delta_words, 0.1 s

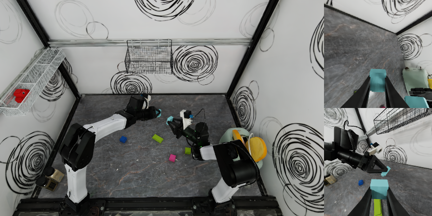R 54 701 493, -76 2 65, 63 29 73, 31. L -25 731 575, 65 55 51, 73 -64 -23, 31. Camera 881, 0 77 64, 100 -1 0

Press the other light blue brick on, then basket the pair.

R left 64 up 28 near 62 tipaway 3 ccw 25 tipleft 6 close 31 L left 7 up 110 near 47 tipaway 18 cw 10 tipright 14 close 31
